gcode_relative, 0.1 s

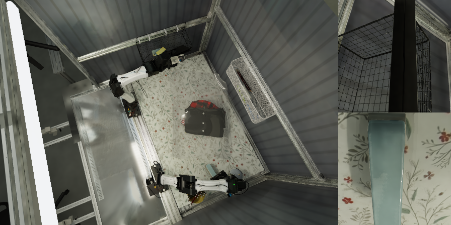R 366 -441 124, -1 17 -98, -99 -17 -2, 60. L 415 412 343, 80 50 -33, 7 -64 -77, 58. Camera 103 -252 1375, 11 27 -96, 93 -37 0

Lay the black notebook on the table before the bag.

T1 G91 G1 X0.0 Y0.0 Z0.0 A0.0 B0.0 C0.0 S60.0
T2 G91 G1 X0.0 Y0.0 Z0.0 A0.0 B0.0 C0.0 S53.6
